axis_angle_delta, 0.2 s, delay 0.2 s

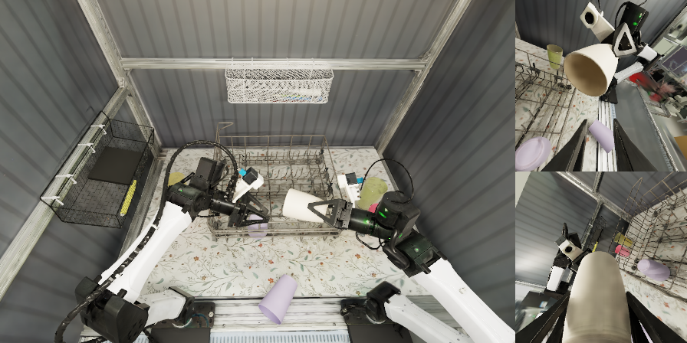R 193 -85 344, 40 91 -12, 38 -28 -88, 69. L 187 47 324, -16 -93 -32, -90 0 44, 34. Camera -118 68 884, 63 -1 -77, -2 -100 0

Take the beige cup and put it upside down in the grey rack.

right position: 8.0 1.4 -6.4; rotation: -0.89 0.44 -0.12 42.0; gripper: 2.9
left position: -6.5 -5.4 -7.5; rotation: 0.80 -0.46 -0.38 35.8; gripper: 3.4
